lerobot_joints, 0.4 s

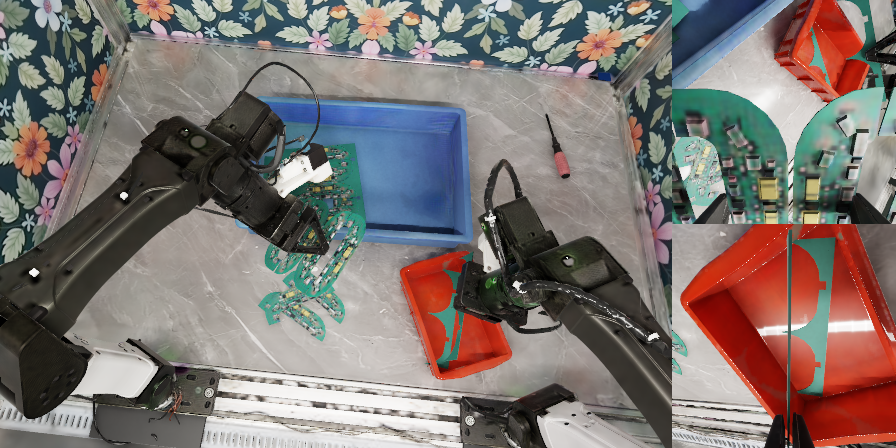R joints 27 67 53 -67 -12 38, 167 -181 125, 3 24 -97, -17 -96 -24, 2. L joints -27 87 77 -67 40 0, 220 72 200, -15 -63 -76, -48 -63 61, 68. Camera -10 16 824, 38 2 -92, 10 -99 2
{"right_j1.pos": 27.3, "right_j2.pos": 66.8, "right_j3.pos": 53.2, "right_j4.pos": -67.1, "right_j5.pos": -12.2, "right_j6.pos": 38.2, "right_grip.pos": 2, "left_j1.pos": -27.4, "left_j2.pos": 86.8, "left_j3.pos": 76.6, "left_j4.pos": -67.1, "left_j5.pos": 39.7, "left_j6.pos": -0.1, "left_grip.pos": 72}

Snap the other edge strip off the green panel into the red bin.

{"right_j1.pos": 27.1, "right_j2.pos": 66.8, "right_j3.pos": 53.1, "right_j4.pos": -67.1, "right_j5.pos": -12.0, "right_j6.pos": 37.6, "right_grip.pos": 0, "left_j1.pos": -19.2, "left_j2.pos": 77.5, "left_j3.pos": 73.0, "left_j4.pos": -74.7, "left_j5.pos": 31.0, "left_j6.pos": 1.1, "left_grip.pos": 68}
